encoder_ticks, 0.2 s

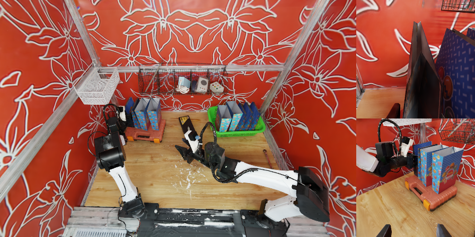R joints 62 84 53 23 7 5, 240 100 273, 58 81 -14, 80 -59 -8, 50. L joints 25 113 59 48 29 2, 516 463 176, 99 -6 -9, -6 -100 2, 30. Camera -151 72 881, 67 6 -74, 7 -100 -2
2758,3005,2649,2312,2126,2106,50,2329,3333,2715,2595,2378,2076,30

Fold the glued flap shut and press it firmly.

2758,3005,2649,2312,2126,2106,50,2327,3344,2715,2606,2370,2070,27
